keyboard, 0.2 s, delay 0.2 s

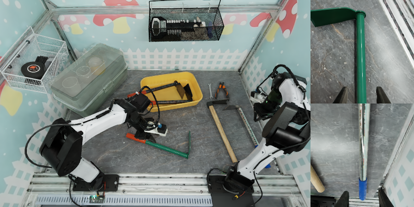R 515 699 395, 3 99 -12, 99 -1 13, 34. L -2 718 303, 57 79 -22, -35 -2 -94, 35. Camera 829, 0 82 57, 100 0 0

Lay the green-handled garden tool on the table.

L> d2 f19 s3 k1
